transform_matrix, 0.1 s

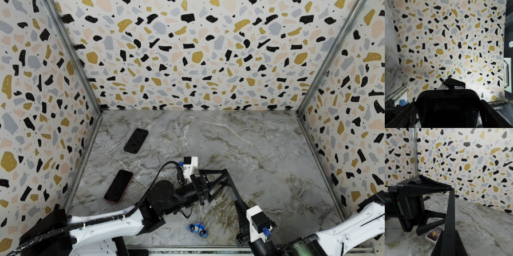R 85 -79 305, 93 37 2, 36 -92 12, 9. L 168 -38 293, 37 -92 13, -7 11 99, 74. Camera -138 62 889, 65 -1 -76, 0 -100 1
right matrix: -0.063 0.363 0.930 0.085 0.107 -0.924 0.368 -0.079 0.992 0.123 0.020 0.305; gripper: 0.009
left matrix: 0.927 -0.070 0.370 0.168 0.375 0.112 -0.920 -0.038 0.023 0.991 0.130 0.293; gripper: 0.074

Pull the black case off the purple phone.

right matrix: -0.031 0.460 0.887 0.062 0.069 -0.885 0.461 -0.059 0.997 0.075 -0.004 0.291; gripper: 0.000
left matrix: 0.924 -0.063 0.376 0.164 0.381 0.090 -0.920 -0.038 0.024 0.994 0.107 0.287; gripper: 0.064
